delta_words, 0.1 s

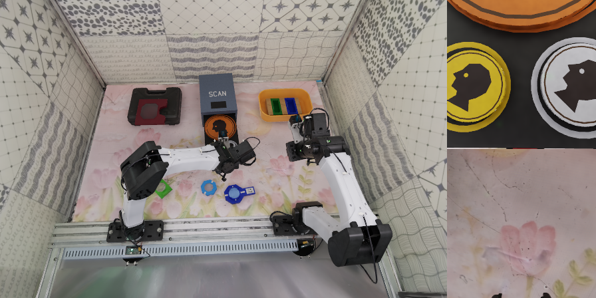R 254 764 426, -12 88 45, 97 1 24, 24. L 2 866 444, -5 83 55, 100 0 9, 14. Camera 941, 0 87 49, 100 0 0

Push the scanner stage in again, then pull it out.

R right 0 tipaway 0 L left 4 up 2 near 23 tipnear 1 close 14
